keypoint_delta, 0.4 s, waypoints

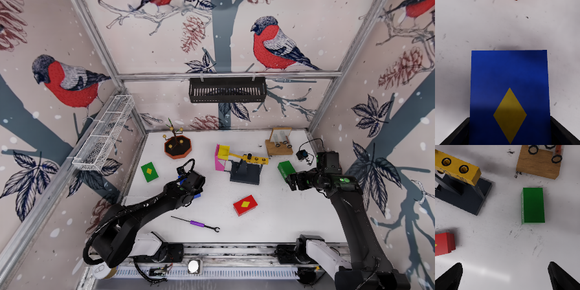R 330 683 375, -14 82 55, 97 0 26, 89. L -163 823 403, -14 80 59, 93 -10 36, 76. Camera 899, -2 77 64, 100 2 0

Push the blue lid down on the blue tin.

R500500500496500499504500501 L501504503499501493517501504
